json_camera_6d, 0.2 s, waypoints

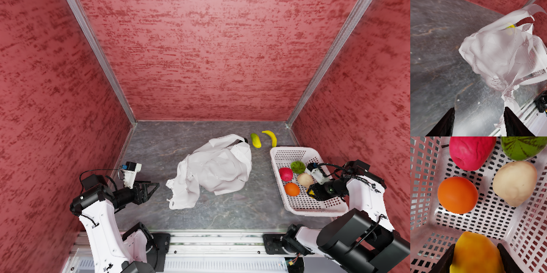R 495 252 678, -3 45 89, 96 -25 16, 44. L -216 197 608, 60 -11 79, 79 -6 -61, 55. Camera 799, 1 -63 -77
{"right": {"position": [0.495, 0.252, 0.678], "rotation": [-0.290, -0.859, 0.423, 0.957, -0.245, 0.158], "gripper": 0.044}, "left": {"position": [-0.216, 0.197, 0.608], "rotation": [-0.117, -0.992, -0.055, 0.790, -0.059, -0.610], "gripper": 0.055}}

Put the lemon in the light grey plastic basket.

{"right": {"position": [0.509, 0.270, 0.710], "rotation": [-0.303, -0.863, 0.403, 0.953, -0.271, 0.136], "gripper": 0.040}, "left": {"position": [-0.216, 0.197, 0.608], "rotation": [-0.117, -0.992, -0.053, 0.790, -0.060, -0.610], "gripper": 0.055}}
